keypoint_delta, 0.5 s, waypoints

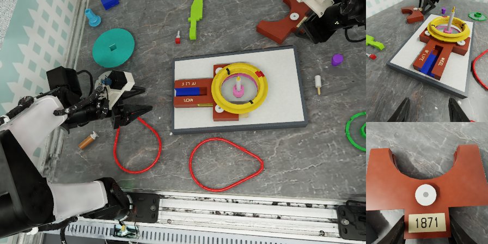R 205 691 493, -46 78 42, 70 3 71, 50. L -225 612 277, 81 48 33, 37 0 -93, 47. Camera 712, -19 93 32, 98 20 0

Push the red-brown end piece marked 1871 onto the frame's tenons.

R499415460520506496455505445 L520507539494516427515512485
